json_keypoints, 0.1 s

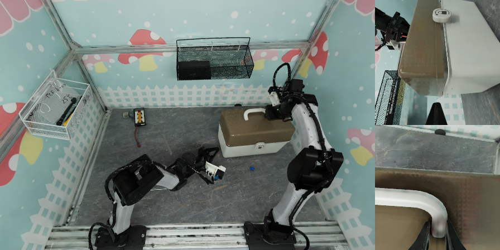R 463 -363 233, 50 8 -86, 12 -99 -2, 16. L 324 -108 154, 60 -80 -3, -2 3 -100, 0. Camera -108 29 884, 62 0 -78, -1 -100 -1
{"right": {"points": [402.5, -372.2, 336.1, 460.9, -345.2, 233.2, 465.3, -380.7, 232.6]}, "left": {"points": [252.1, -11.5, 157.7, 323.4, -107.5, 143.7, 323.8, -108.0, 163.7]}}

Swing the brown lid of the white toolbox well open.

{"right": {"points": [408.7, -371.5, 355.0, 478.2, -352.8, 258.5, 480.8, -372.6, 258.6]}, "left": {"points": [252.1, -11.4, 157.6, 323.4, -107.5, 143.6, 323.8, -108.0, 163.6]}}
